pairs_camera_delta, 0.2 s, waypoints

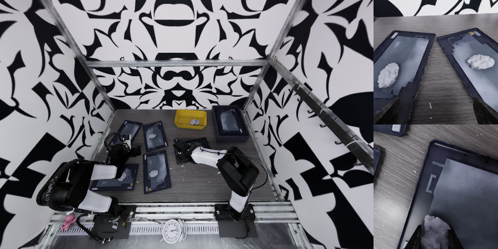R -32 210 831, -23 28 93, 85 -41 33, 32. L -358 134 846, 2 -40 92, 100 4 0, 94. Camera 801, 1 -62 -78

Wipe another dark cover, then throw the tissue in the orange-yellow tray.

R: position x=+1 y=-8 z=-15 rotation rx=-1.2 ry=+1.4 rz=-0.4 grip=-32 | L: position x=+0 y=+0 z=+0 rotation rx=+0.0 ry=+0.0 rz=+0.1
